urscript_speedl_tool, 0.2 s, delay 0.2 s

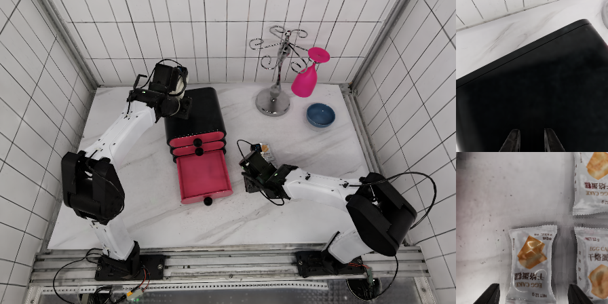R 107 835 384, -10 86 49, 98 0 20, 58. L -142 684 574, 18 78 60, 96 0 -28, 22. Camera 884, 1 86 50, 100 -1 0

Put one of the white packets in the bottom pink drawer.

speedl(in_tool([-0.005, -0.004, 0.019, -0.03, 0.01, 0.04]), a=5) # right
rq_move(107) # right
speedl(in_tool([0.000, 0.000, 0.000, 0.00, 0.00, 0.00]), a=5) # left
rq_move(195) # left
